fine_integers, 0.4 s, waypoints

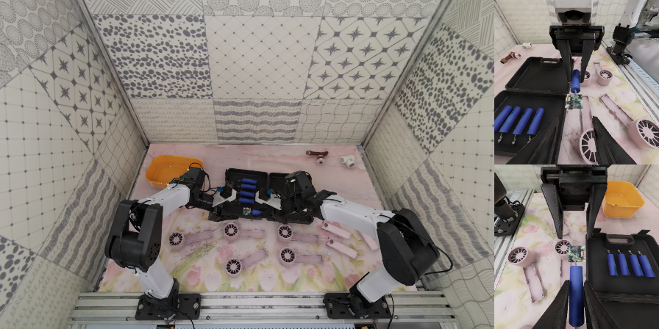R 275 -2 131, 7 80 -59, 100 -9 0, 18. L 281 95 135, -8 -91 -41, -100 8 1, 50. Camera -120 62 886, 64 -1 -77, -1 -100 1
27539,-168,13137,-17490,-15868,-8816,1830,28128,9516,13480,14410,-15542,9232,5035

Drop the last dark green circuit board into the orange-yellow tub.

27539,-168,13137,-17490,-15868,-8816,603,28012,5865,12924,14463,-15559,9246,4974
